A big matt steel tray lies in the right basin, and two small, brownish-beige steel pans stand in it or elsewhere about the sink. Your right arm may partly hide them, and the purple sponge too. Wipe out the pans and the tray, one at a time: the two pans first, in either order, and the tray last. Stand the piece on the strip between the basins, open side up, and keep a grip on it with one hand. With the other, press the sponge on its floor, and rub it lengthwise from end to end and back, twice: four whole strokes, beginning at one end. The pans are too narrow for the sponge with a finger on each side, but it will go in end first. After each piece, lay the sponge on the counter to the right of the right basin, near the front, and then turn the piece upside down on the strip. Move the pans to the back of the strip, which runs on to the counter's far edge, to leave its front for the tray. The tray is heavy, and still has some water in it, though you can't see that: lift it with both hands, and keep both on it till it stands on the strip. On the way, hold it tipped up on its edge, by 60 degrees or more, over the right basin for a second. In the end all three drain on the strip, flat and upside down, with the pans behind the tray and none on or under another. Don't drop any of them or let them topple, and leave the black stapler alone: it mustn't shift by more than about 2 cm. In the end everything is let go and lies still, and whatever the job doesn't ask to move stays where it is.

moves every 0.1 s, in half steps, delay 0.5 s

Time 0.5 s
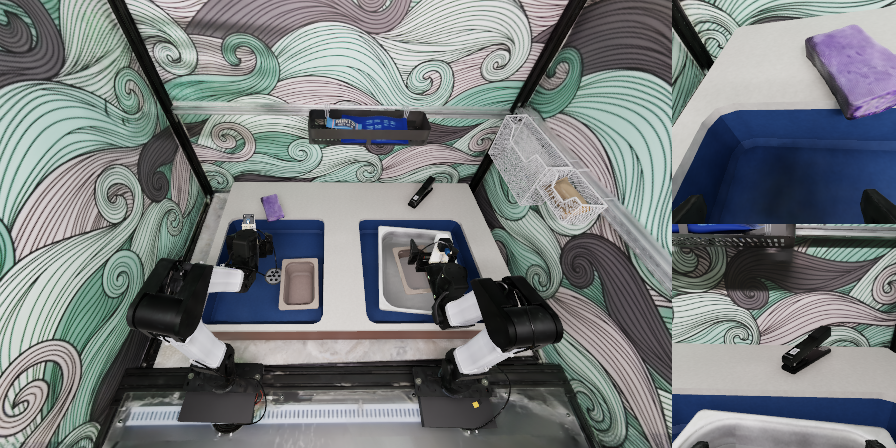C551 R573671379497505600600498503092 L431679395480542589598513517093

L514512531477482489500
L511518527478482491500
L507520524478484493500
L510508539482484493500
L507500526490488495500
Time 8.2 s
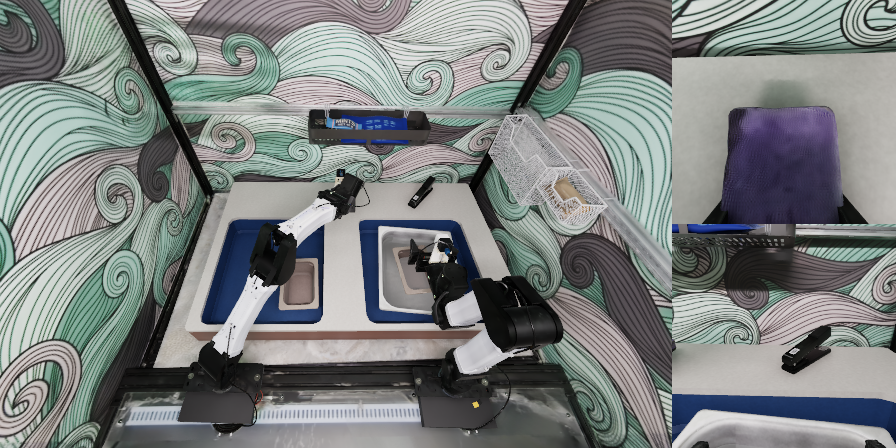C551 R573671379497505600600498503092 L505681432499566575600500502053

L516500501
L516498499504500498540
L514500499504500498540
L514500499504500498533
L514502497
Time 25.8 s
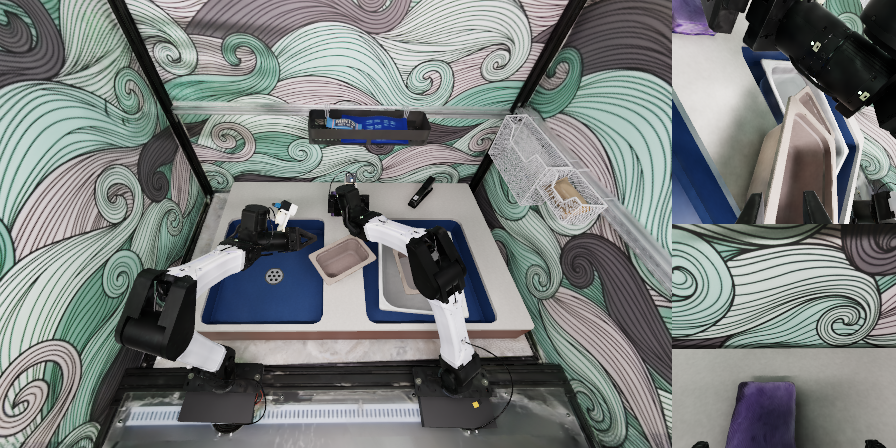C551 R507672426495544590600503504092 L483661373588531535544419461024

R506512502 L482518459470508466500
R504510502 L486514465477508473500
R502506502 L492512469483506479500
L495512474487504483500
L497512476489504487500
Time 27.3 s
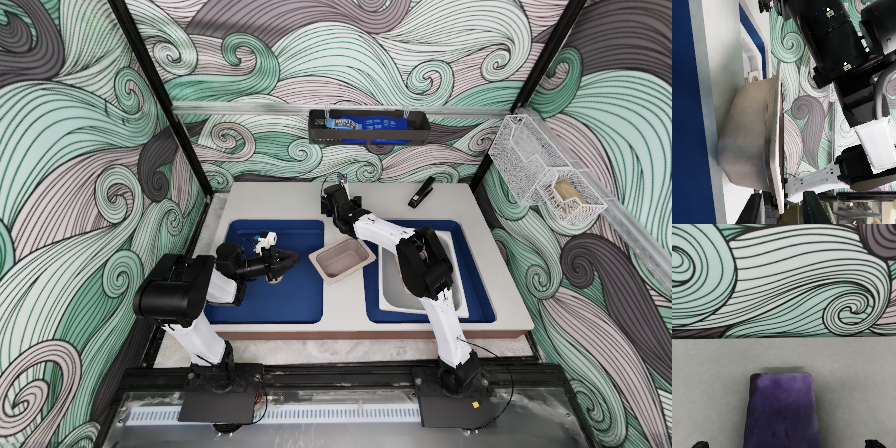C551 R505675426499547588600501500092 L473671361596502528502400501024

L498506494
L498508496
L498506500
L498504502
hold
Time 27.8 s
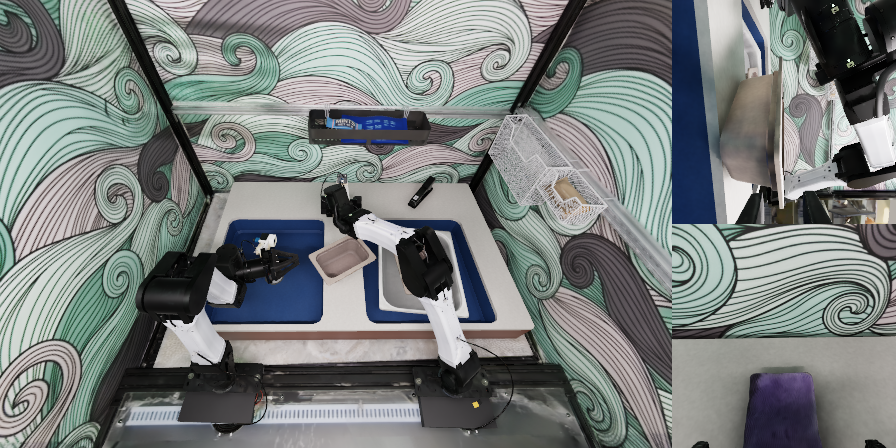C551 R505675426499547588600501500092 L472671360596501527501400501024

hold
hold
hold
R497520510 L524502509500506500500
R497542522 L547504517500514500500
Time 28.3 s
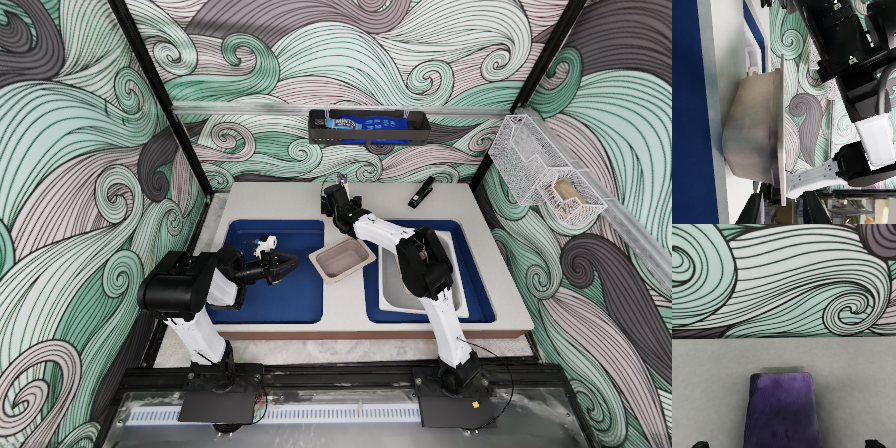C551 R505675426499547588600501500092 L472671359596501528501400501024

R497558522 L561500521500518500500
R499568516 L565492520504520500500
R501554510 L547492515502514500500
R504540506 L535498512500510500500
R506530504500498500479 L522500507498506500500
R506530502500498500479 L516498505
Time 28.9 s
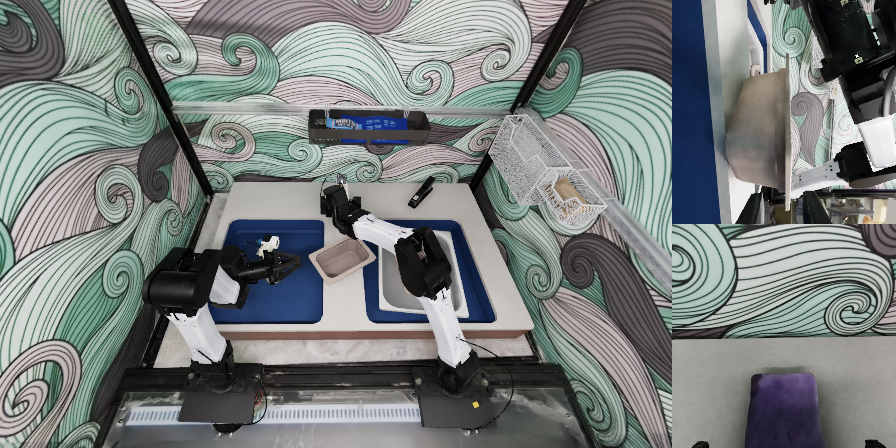C551 R504679427499547588600501500092 L477673361597501523501400502024

R506528500498498498488 L510496505
R506530498 L510496505
R508528498 L510494505
R508530498496498496500 L510494505
R506528498496498496460 L508496502500502500489
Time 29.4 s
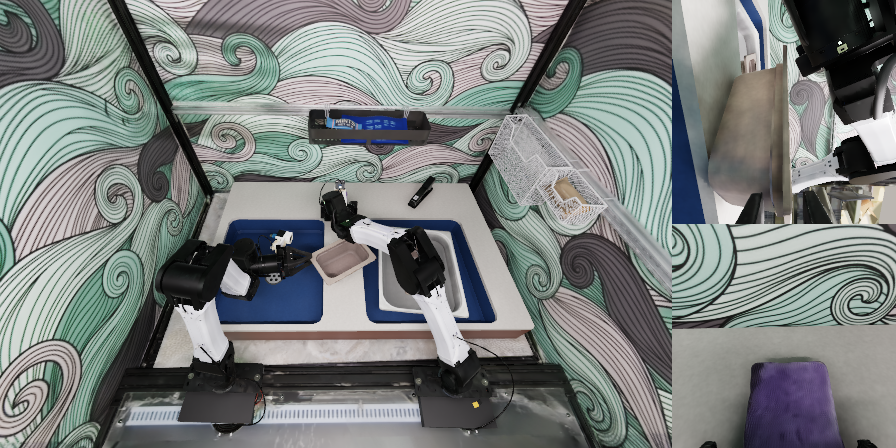C551 R503683428499546589600502501071 L483672362599501517501400501024

R506520500496498498460 L504498502500502500489
R504510500496500498460 L502500500500502500494
R504510500496500498460
R506510500496500498460
R504510498496500498460
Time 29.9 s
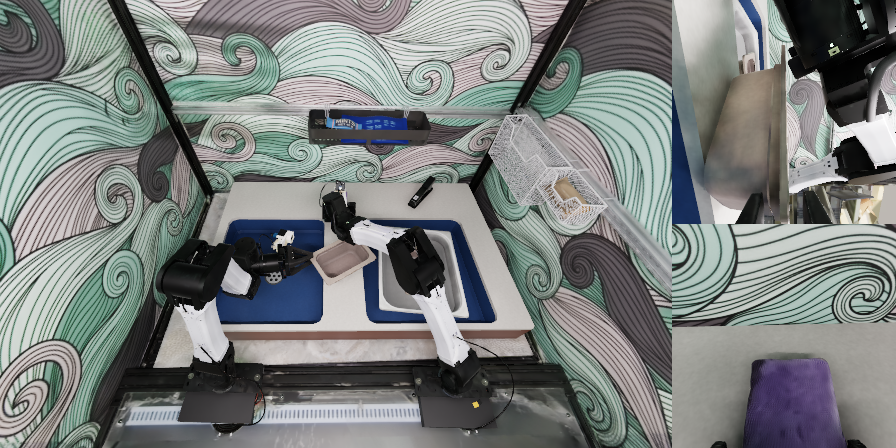C551 R503686428498546589600502501055 L484672363599501516501400501019

R504482498 L500502500500500500487
R504454496 L500500498500500500487
R505434480490506507490
R504416466483510515490
R505404446477518525490
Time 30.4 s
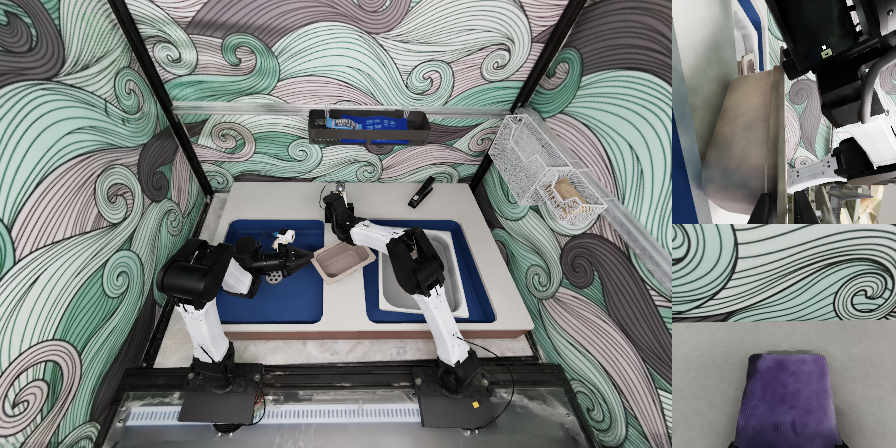C551 R503686428498546589600502502052 L484672363599501516501400501013

R504394430472522532490
R504386422472524538490
R499378416474526543490
R499378412474526543490
R501382410474528543490
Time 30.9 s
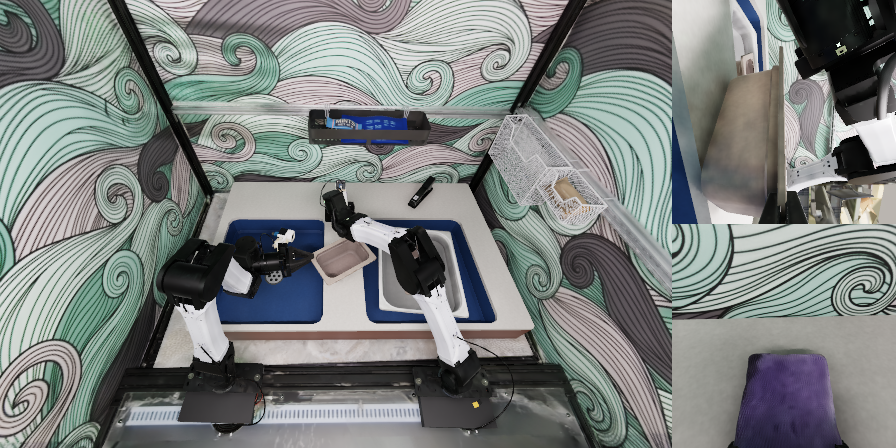C551 R504684426500554584600503498052 L484671363599501516501400500004

R507390406472528542490
R509394404470528542490
R509398402470526540490
R510398400468526540490
R512402397468524538490
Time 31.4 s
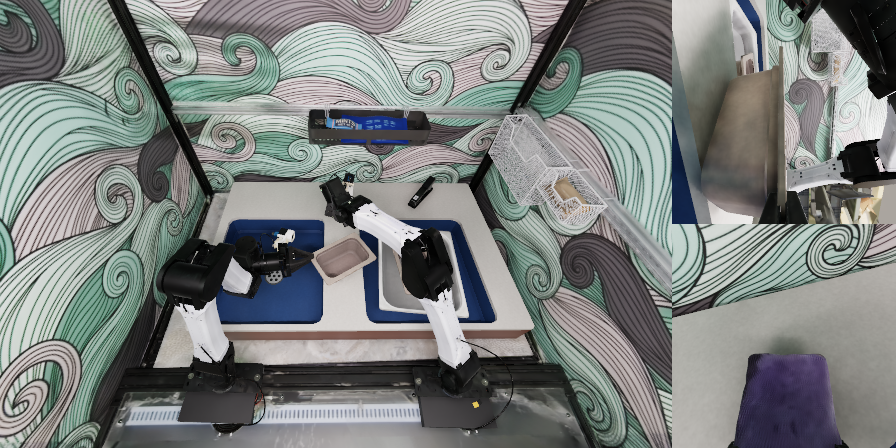C551 R505674414500571571596520481052 L484671363599501516501400500004

R512404395466524538490
R514408391466524538490
R516410393466524538490
R516416391464524536490
R514418393464524536490
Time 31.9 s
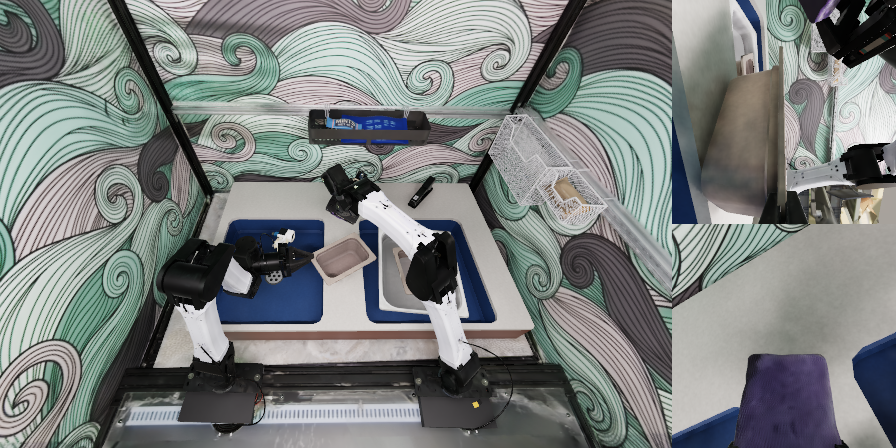C551 R506666401494584553586532460052 L484671363599501516501400500004

R516424395462524534490
R518430395462524532490
R515436417475518525490
R515446407471514520490
R515456409469512518490
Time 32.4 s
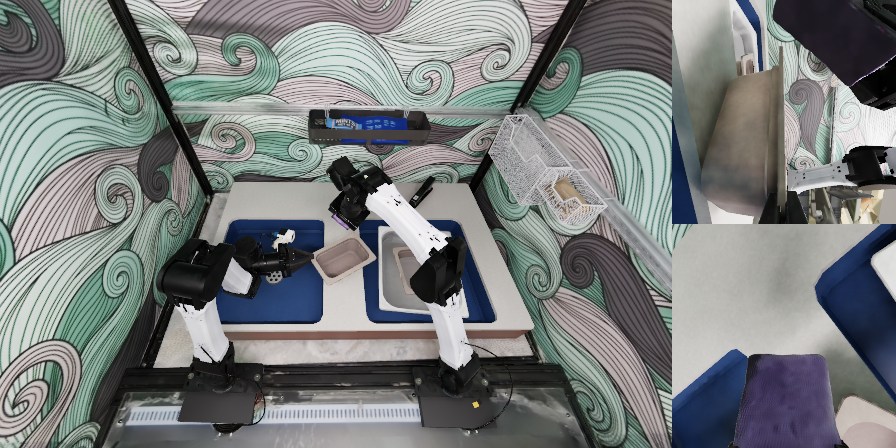C551 R506659384483593532574534441052 L484672363599501516501400500004

R510460420473512519490
R509460438483510513490
R511458447487510513490
R511458451489510511490
R511458453489510511490
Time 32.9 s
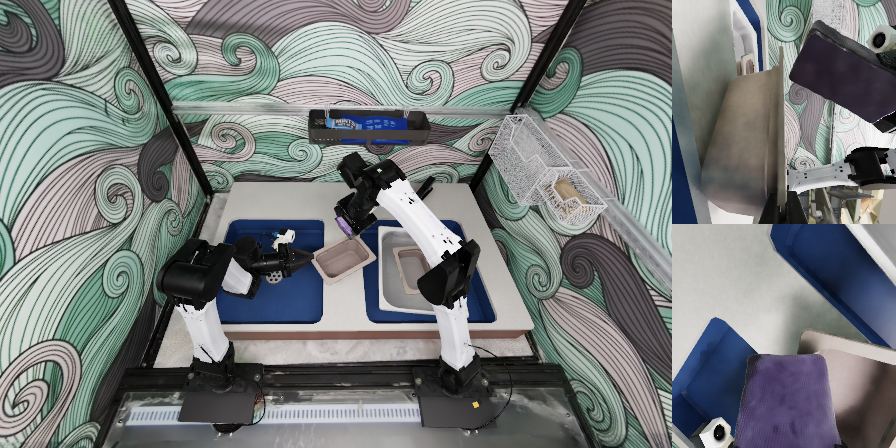C551 R508655373473595516562530427052 L484672363599501516501400500004

R511456455491508512490
R513458455491508510490
R513458455491508510490
R512458457493508510490
R512458463496506508490
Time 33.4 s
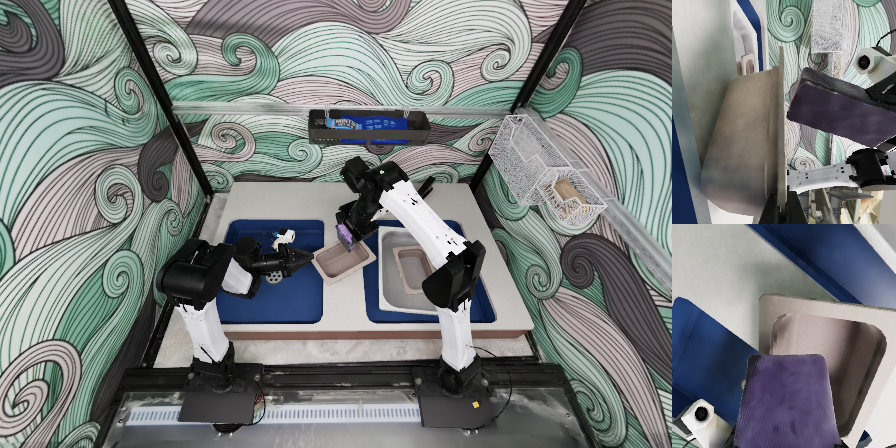C551 R507656366468595505557523421052 L484672363599501516501400500004

R512458469500504506490
R509458474504504506490
R511458477504504504490
R511458477504504504490
R509458480506502504490
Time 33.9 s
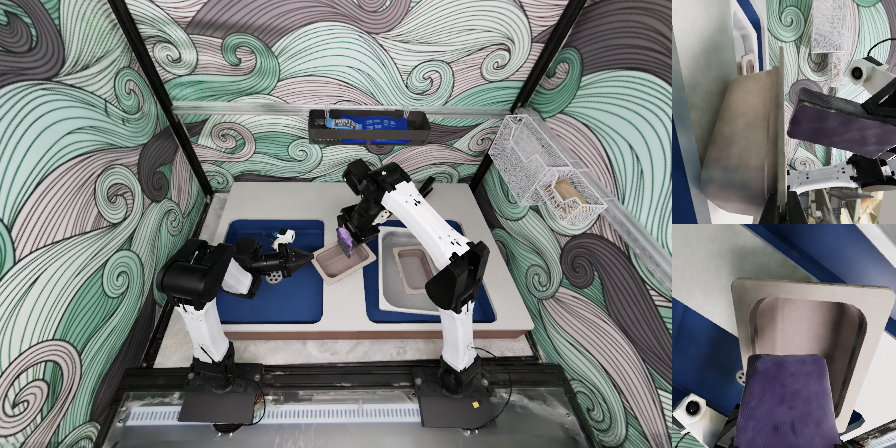C551 R508656362465594499553519418052 L484672363599501516501400500004

R509460482506502504490
R507472486
R502488492
R500502500
R498506504
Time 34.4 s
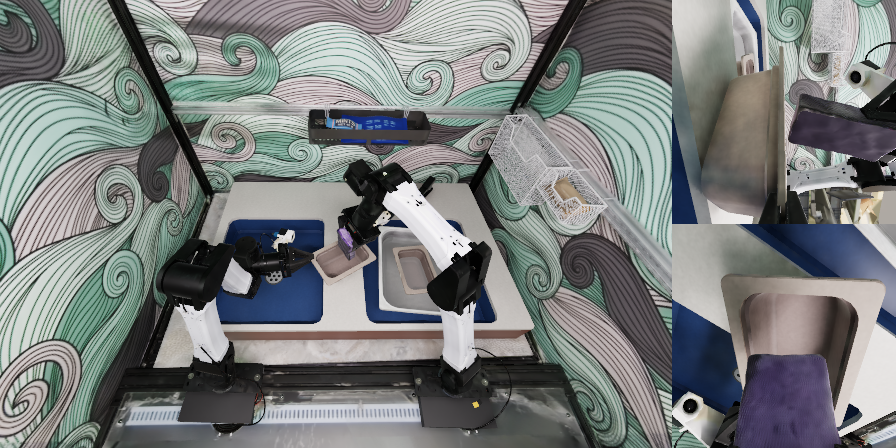C551 R508654361464593500552520417052 L484672363599501516501400500004

R498506504
R498506504
R498506504
R498504504
R498504504
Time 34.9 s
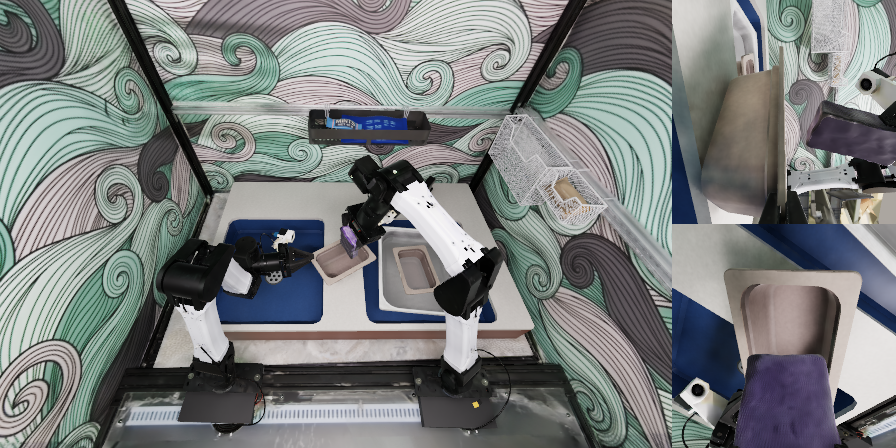C551 R509650359463593501551522417052 L484672363599501516501400501004

R498504504
R498506504
R498506504
R503534512494496494490
R511560521489492489490
R509554519491492489490
R513564519489492487490
R517568517487494485490
R515554511489496489490
R519566515487496485490
R521574517485498483490
R523574517491496483490
R525570515495498486490
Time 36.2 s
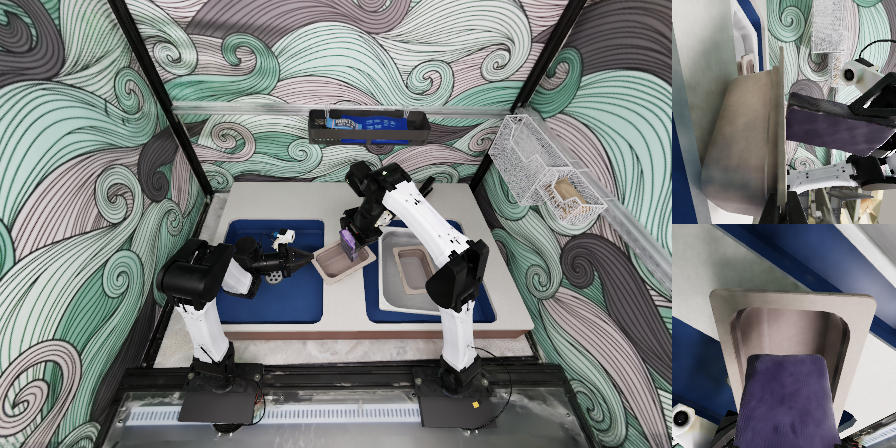C551 R510659362468595494554513417052 L484672363599501516501400501004

R527544512501496490490
R527526516504498494490
R502520496500498500490
R475518479496498506490
R475518479496498504490
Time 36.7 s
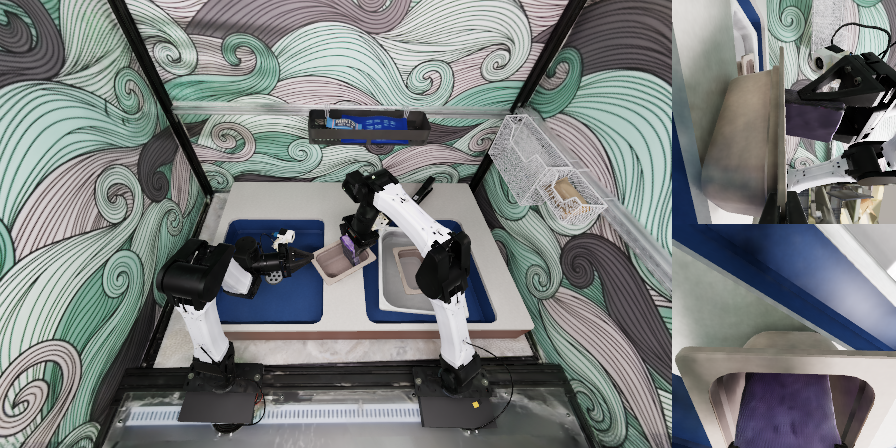C551 R512673365475596486555502416052 L484672363599501516501400501004

R454520465492498508490
R431520452487498511490
R413520441485496515490
R396522428481496521490
R386524419477496525490
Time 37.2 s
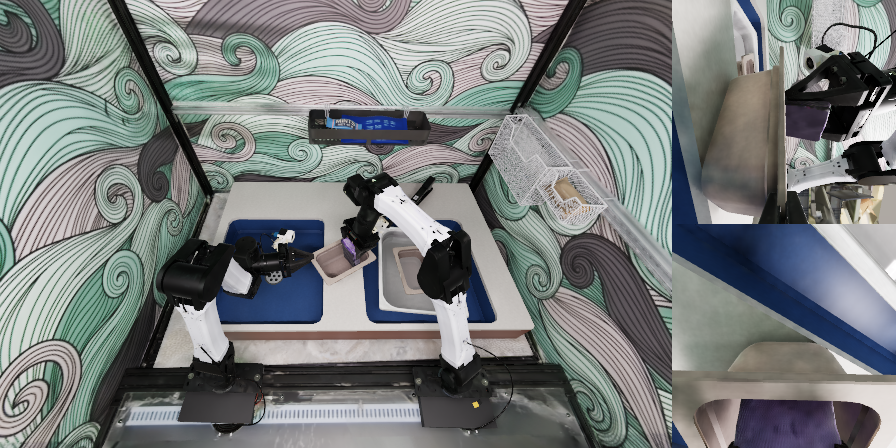C551 R512674365474595486555503416052 L484672363599501516501400501004

R388524420474496527490
R396524426472496526490
R408526431473496525490
R452524459479496515490
R497526488486496505490
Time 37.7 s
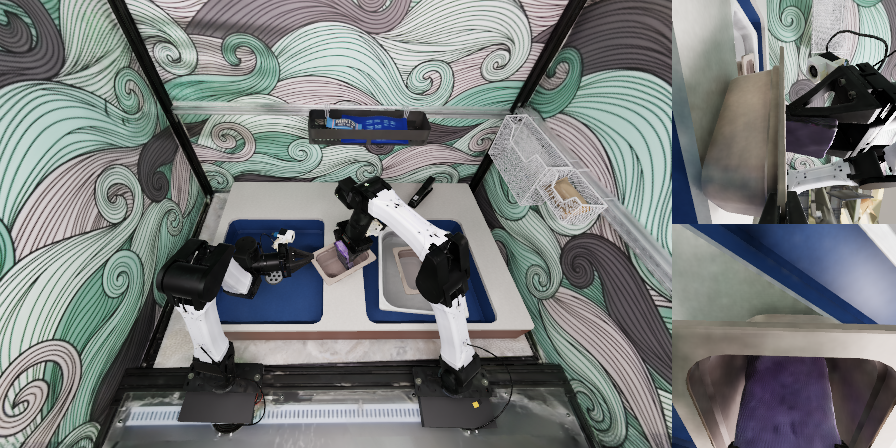C551 R505673361472595488554505416052 L484672363599501516501400501004

R524524505488496499490
R549524521492496494490
R568522532499496488490
R582522541505496480490
R597524552509498474490
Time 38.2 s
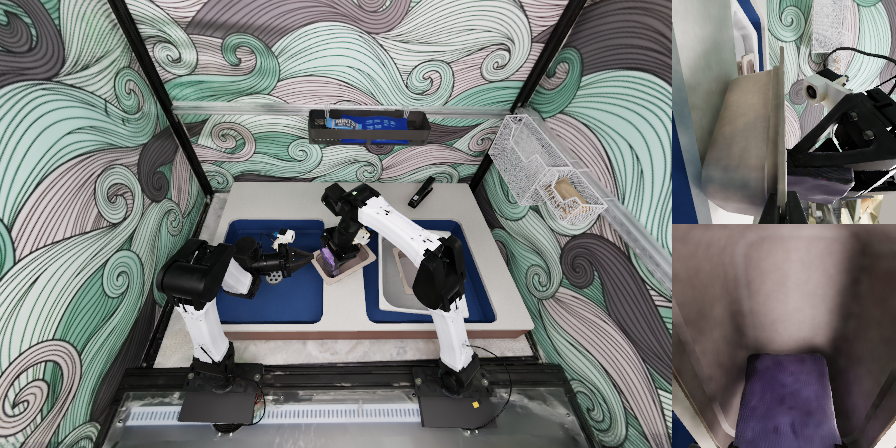C551 R496673356466593484554506416052 L484672363599501516501400500004

R607526558512496469490
R603526556514496467490
R588526545512496469490
R574526536512494471490
R532526510505494480490
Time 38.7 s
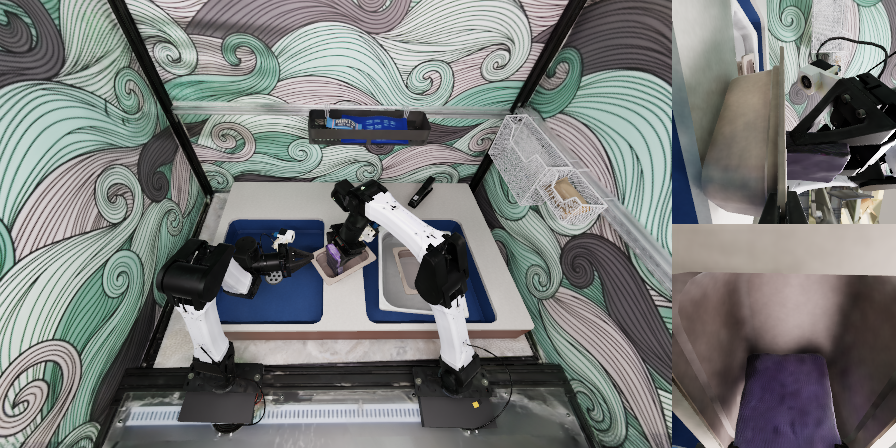C551 R502672360463591481554505416052 L484672363599501516501400500004

R495526488501496488490
R475524475496498494490
R454524461492498500490
R435522446488498505490
R419520437483498511490
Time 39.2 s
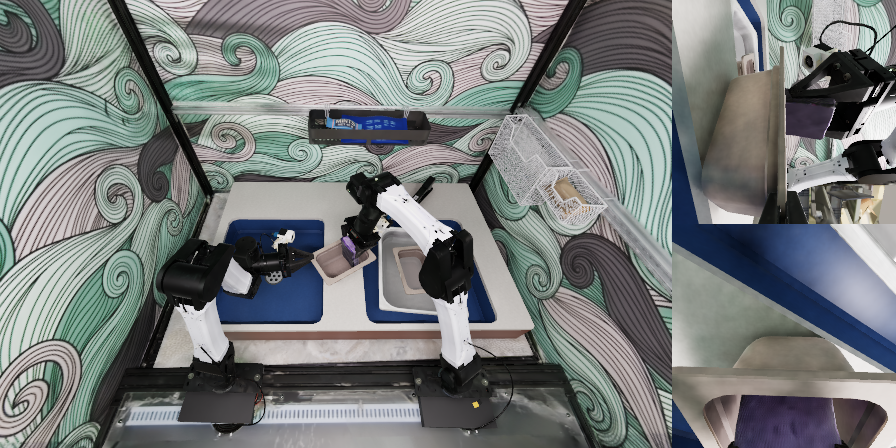C551 R512673366469594485555505416052 L484672363599501516501400500004

R400522424479496519490
R388524418477496523490
R388524418474496527490
R394524422472496526490
R404524428472494526490
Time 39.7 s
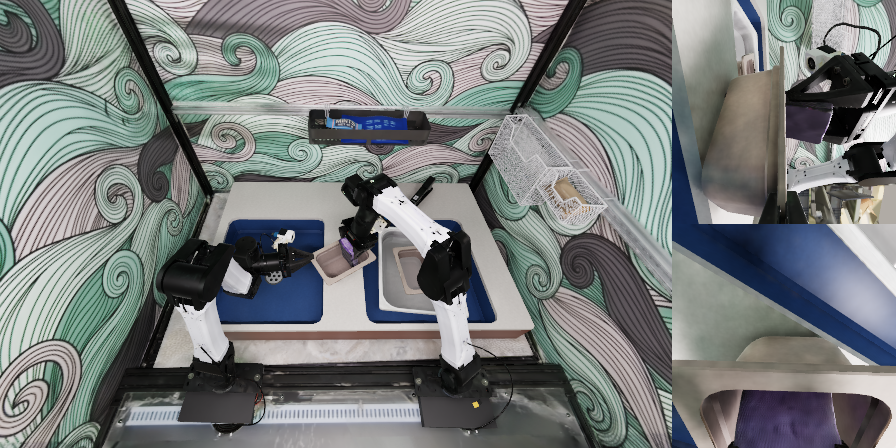C551 R509673364473596488554505416052 L484672363599501516501400501004

R448526459477496517490
R493526488484496507490
R524526505488496499490
R549524521494496494490
R568522532501496486490
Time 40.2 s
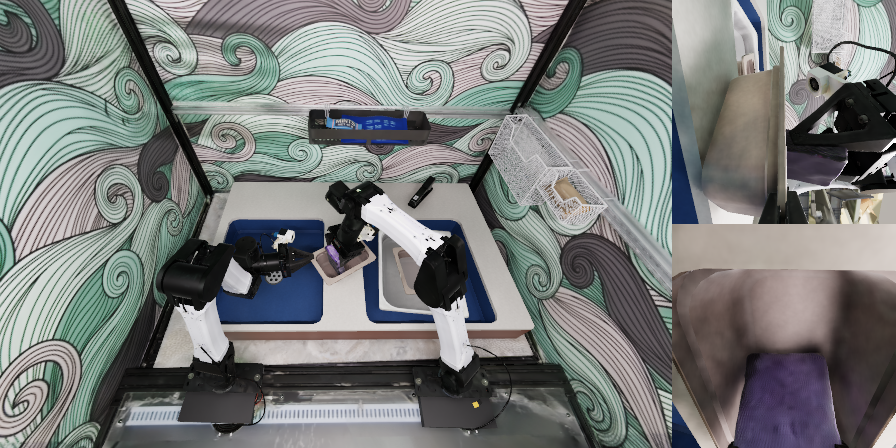C551 R497673357468594486554506416052 L484672363599501516501400501004

R582522541505496480490
R597524552509498474490
R609526558512498469490
R605526556514496467490
R590526547512496469490
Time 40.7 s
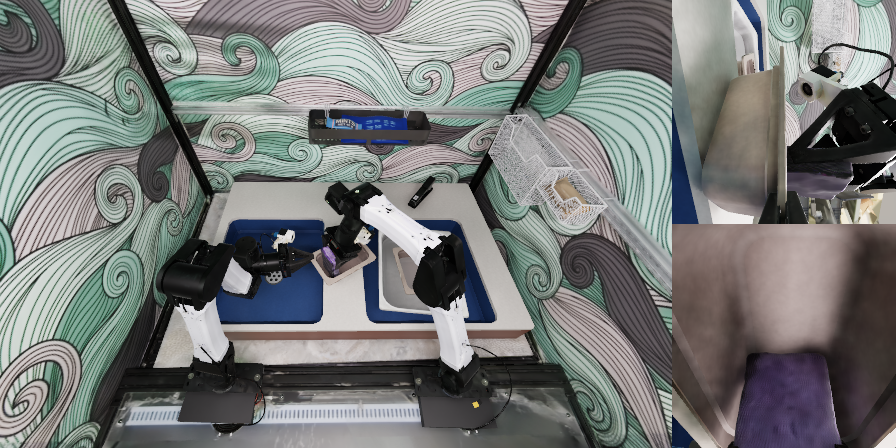C551 R497673357462591481554505416052 L484672363599501516501400501004

R574526536510494472490
R537498510509494478490
R511468491511496485490
R501426478516498495490
R496394472522500507490
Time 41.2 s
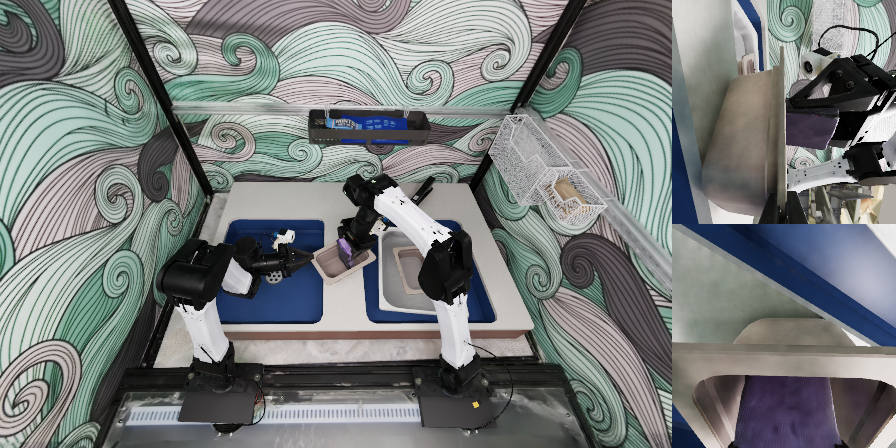C551 R510673365467593485553505415052 L484672363599501516501400501004

R504372470527500518490
R516352469531502524490
R518386473523502519490
R513432479513502511490
R509476484
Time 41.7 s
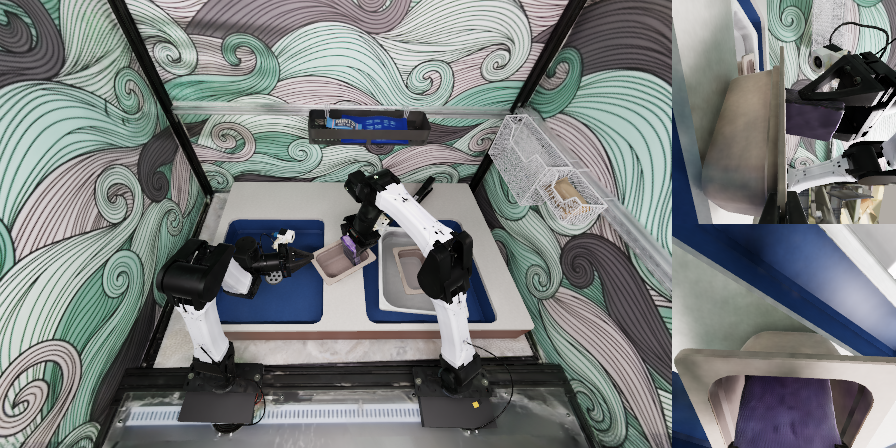C551 R511668365471595488556507417052 L484672363599501516501400501004

R507494490
R507496490
R505496490
R505496490
R504492492
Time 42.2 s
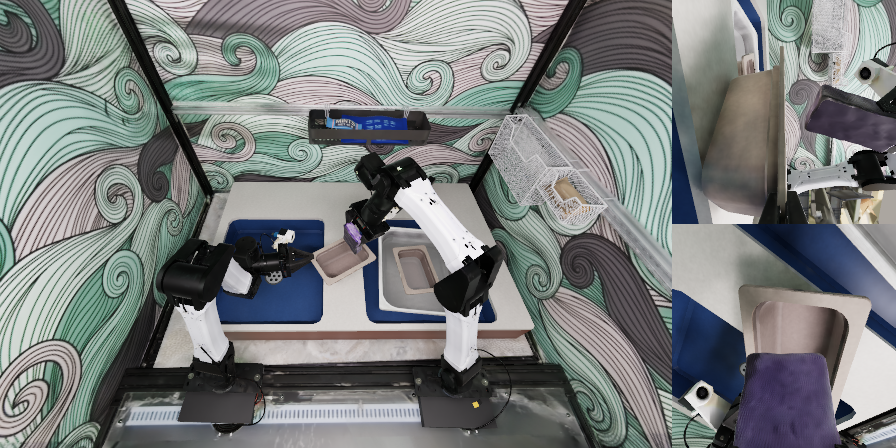C551 R512650362462593502554524420052 L484672363599501516501400501004

R504490494
R502490494
R502494496
hold
hold
hold
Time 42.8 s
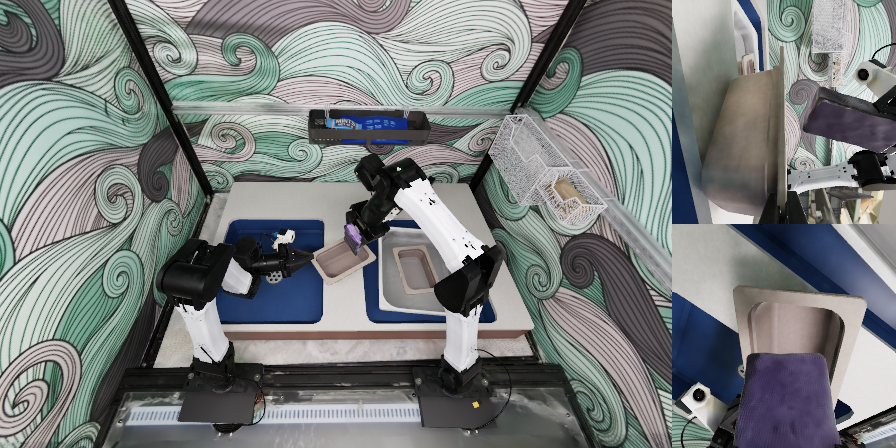C551 R512650361462593501554523419052 L484672363599501516501400501004

hold
R528504498511496491490
R558506495521492483490
R580504495533488476490
R590496505546484473490
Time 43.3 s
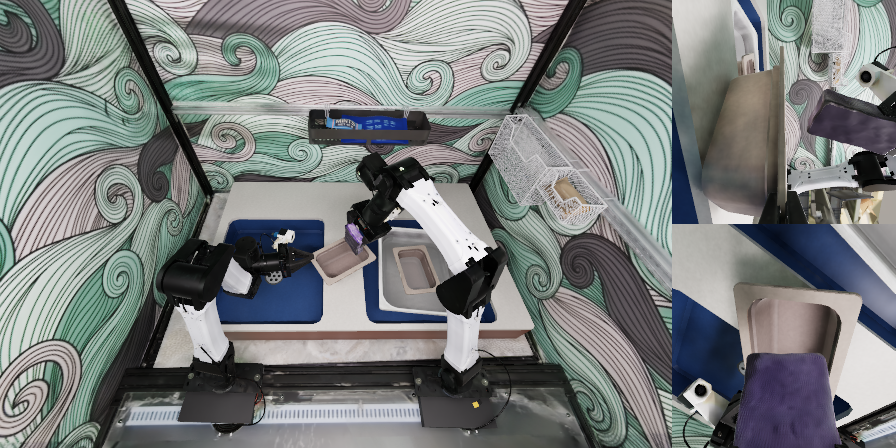C551 R513649361462592502554524419052 L484672363599501516501400501004

R589498513550482469490
R589504519550480467490
R589510523550480465490
R591510527552480463490
R589508527552480463490
R589504529554478463490
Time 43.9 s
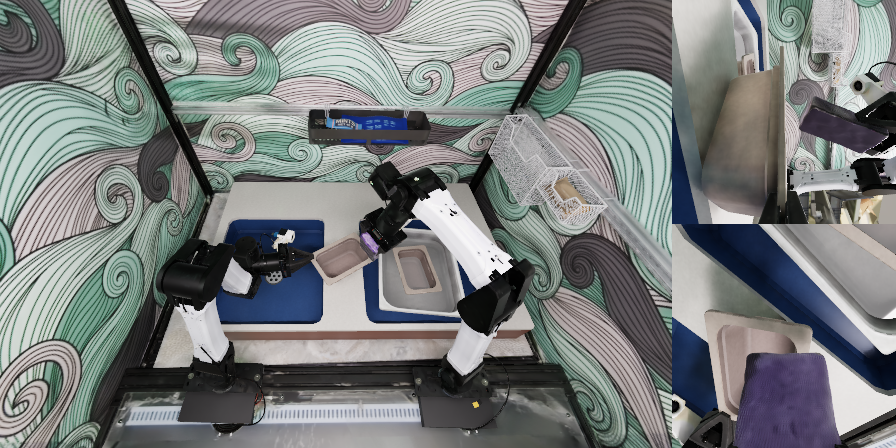C551 R527651355473596511561526425052 L484672363599501516501400501004

R588504531554480463490
R586504533552480461490
R584502533552480461490
R584502535552480461490
R584502533550480463490
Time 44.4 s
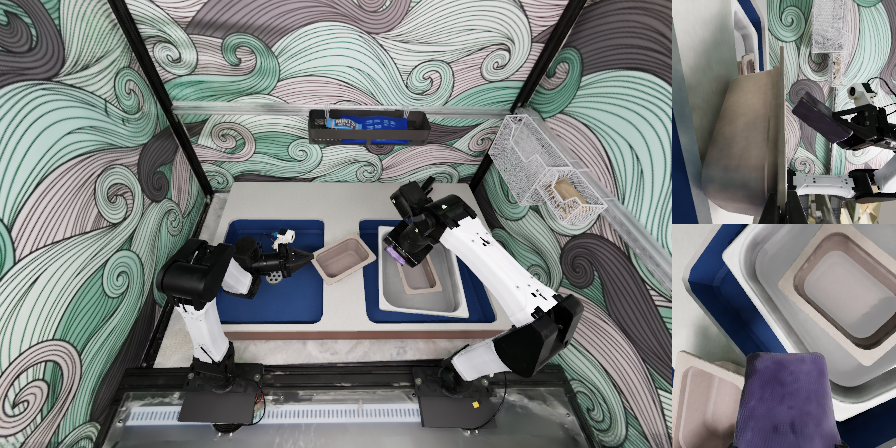C551 R545655352490594532574529439052 L484672363599501516501400501004

R582498533548480463490
R580496533546478465490
R578496530544478464490
R577496528542478466490
R571496526540474468490
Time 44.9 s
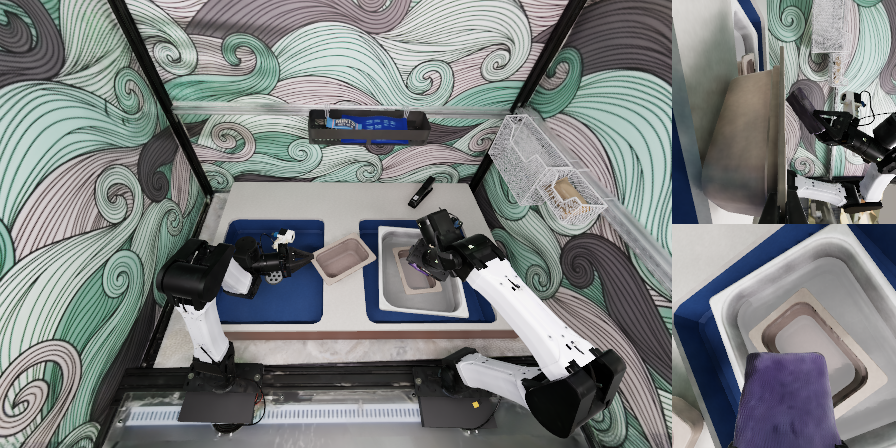C551 R563662350503585553585526455052 L484672363599501516501400501004

R569494524538474470490
R567494524536472472490
R563492522534470472490
R561490519532468472490
R559488517530468474490
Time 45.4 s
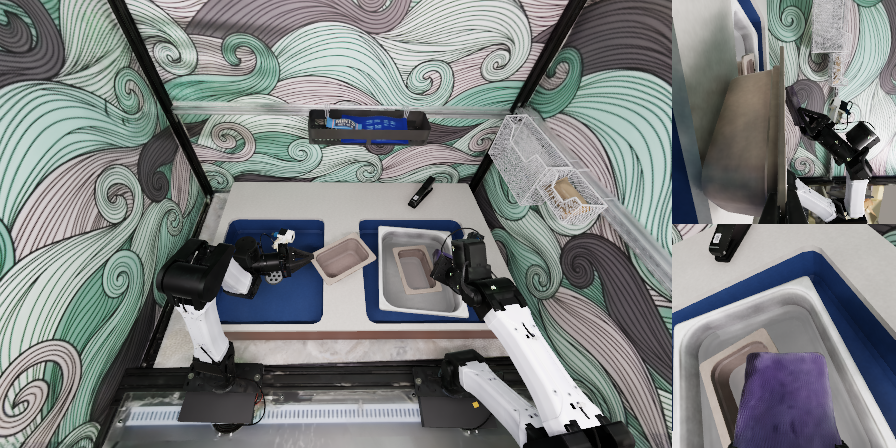C551 R582668349513572568592517465052 L484672363599501516501400501004

R557490515526466473490
R559488513525466475490
R559492511521466475490
R562494507519468477490
R562494503519468475490
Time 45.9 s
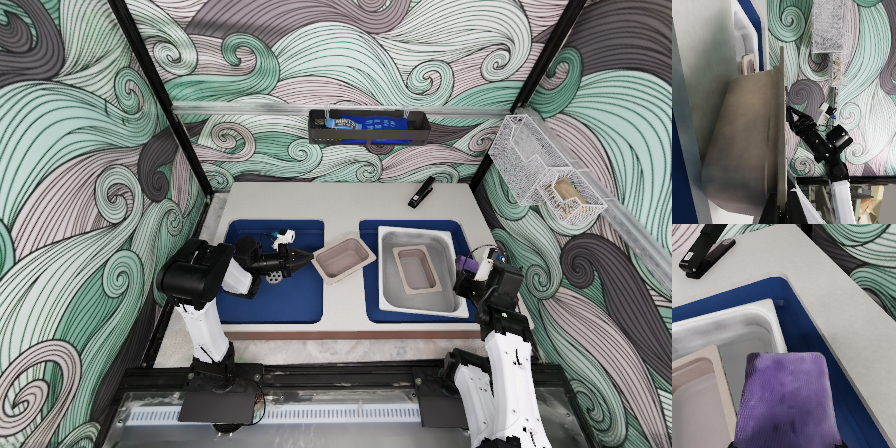C551 R600674346517562577595511470052 L484672363599501516501400501004

R564492500517470475490
R562490497515474475490
R546480505515476477490
R544474508515478475490
R543470510515480475490
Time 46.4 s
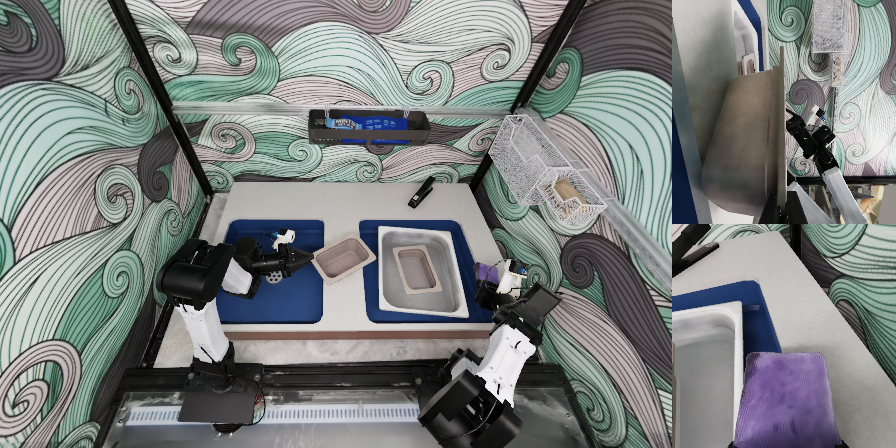C551 R615678342515557581597508476052 L484672363599501516501400501004

R544480506513484479490
R534480508511488481490
R521486513509488482490
R517488515509490484490
R515496513509492486490
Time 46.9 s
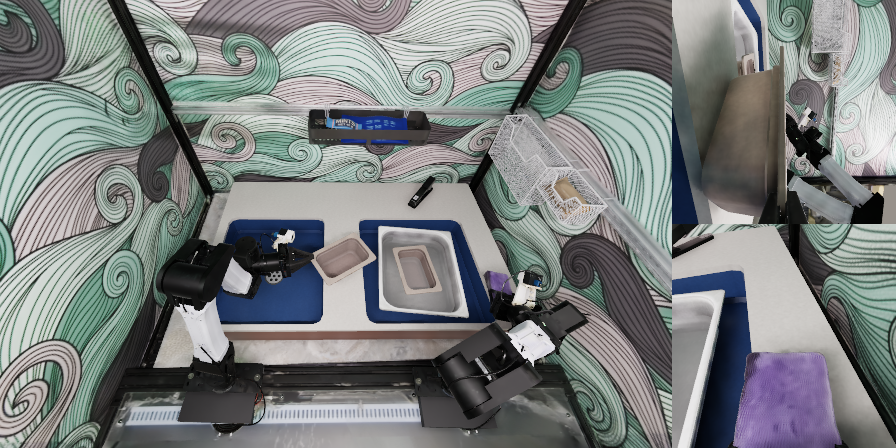C551 R624683339511555583598505483052 L484672363599501516501400501004

R513500513509492488490
R509502511507492490490
R505508510506494492490
R506510508506494494490
R504508508506494494490
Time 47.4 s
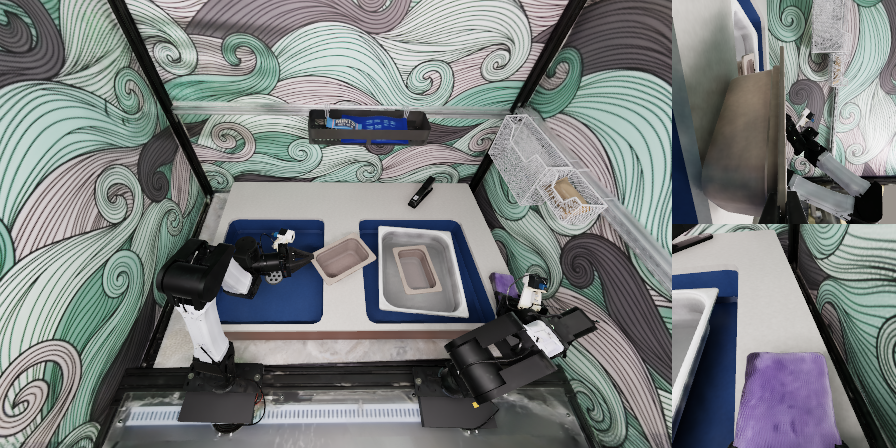C551 R627684338512553584599501485052 L484672363599501516501400501004

R506504508504494494490
R504502506504496494490
R504502506504496496540
R504502506502496496540
R504500506502496498533
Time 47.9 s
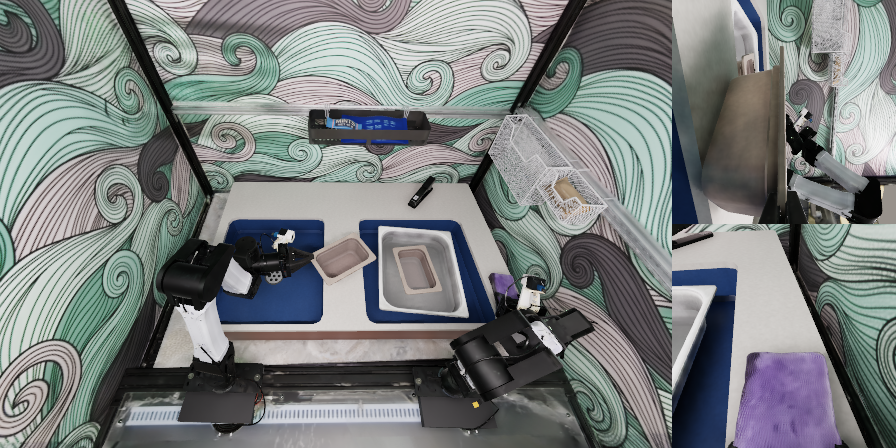C551 R628685339512552585599500487052 L484672363599501516501400501004

R502500504
R502496504
R502494504
R502496502
hold
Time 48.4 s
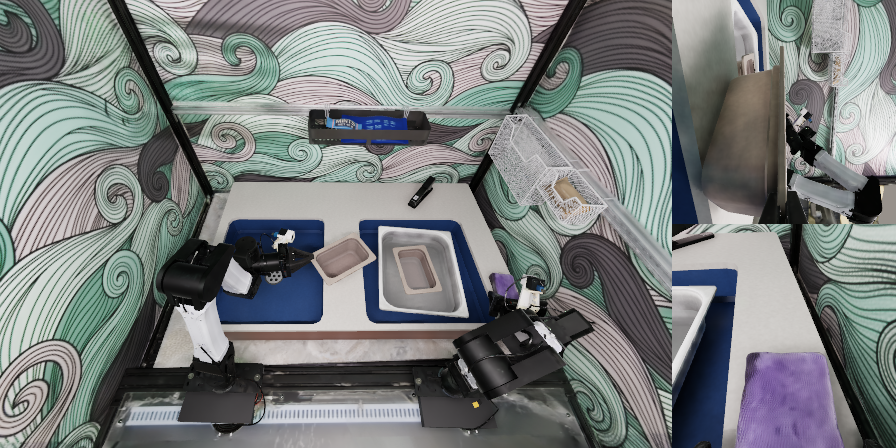C551 R628686339511551585599499487091 L484672363599501516501400501004

hold
hold
hold
hold
hold
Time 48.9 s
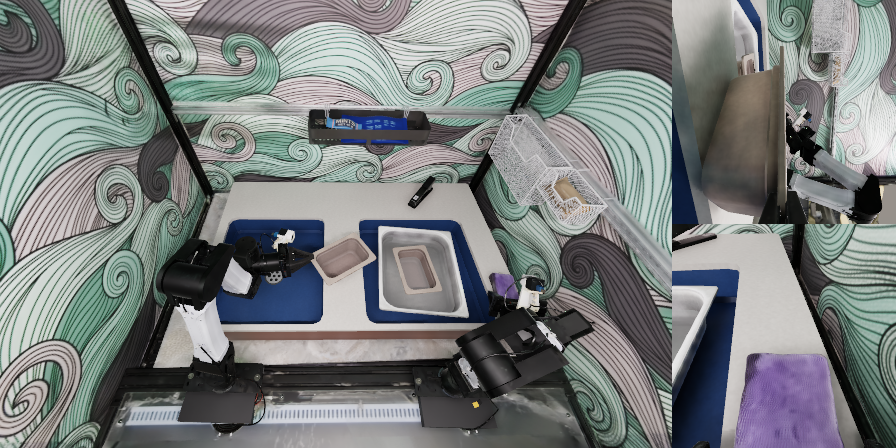C551 R628686339511550586599498489091 L484672363599501516501400501004

R500472494 L500472502
R499446488 L500444502502500500498
R489432489496498500500 L500416506514498503498
R474434493490496501500 L501394512530498504498
R448464503475492511500 L503378526550496505498
R429490512463490516500 L502362540570496504498
R417514515453490519460 L501358548584494503498
R417526511449494519460 L499358550592494501498
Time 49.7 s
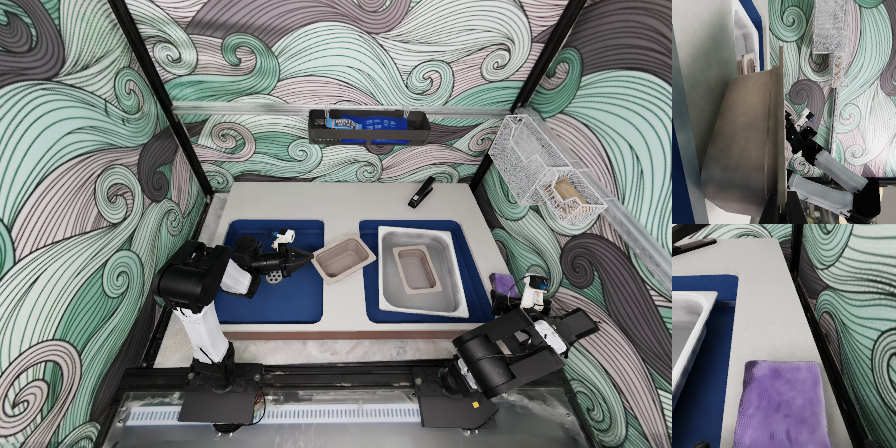C551 R630679339513549586599495488091 L484670362599503516502400505004

R423534508445498521462 L498376536608496504498
R427536508445500521483 L497388526624498505498
R435538510443500521491 L497392516650502510498
R439542511443500521500 L497388516672504514498
R443540513445502521500 L497388514693506519498
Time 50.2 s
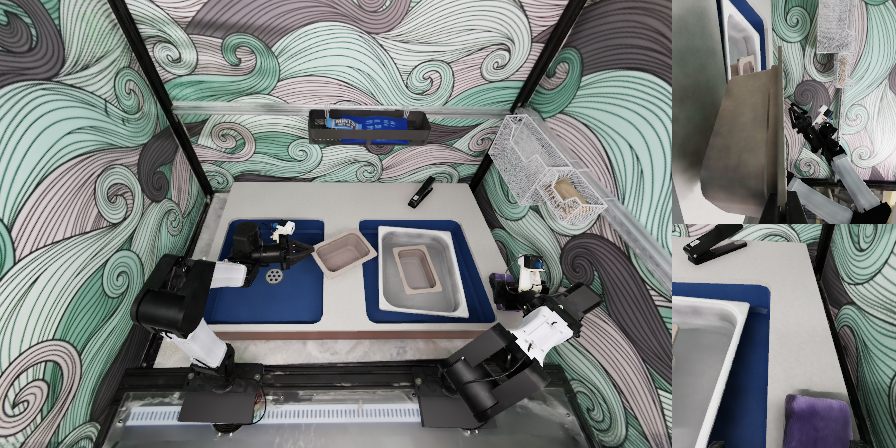C551 R617672344500562578600497502052 L485663366598508517509401495003

R443536515445500519500 L497386516709506520498
R445534519447500519500 L499384516719506522498
R447532523447498519500 L499386518725506523498
R449532523449498521500 L497386518729506525498
R449530525449496521500 L497386516729506525498
